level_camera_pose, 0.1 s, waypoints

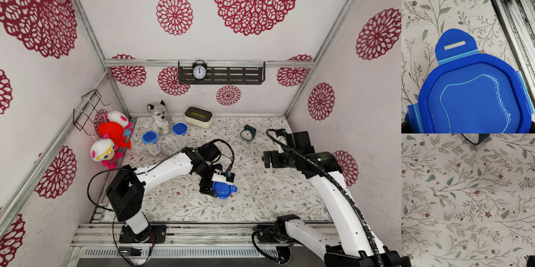R 321 617 379, -5 82 57, 100 0 9, 92. L 79 733 303, 50 85 -16, -32 1 -95, 93. Camera 879, 0 77 64, 100 0 0
R580654345495582557600500509092 L520683326550585484468501405093

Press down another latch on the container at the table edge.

R580654345494582557600501509093 L519686326548586484468501405093
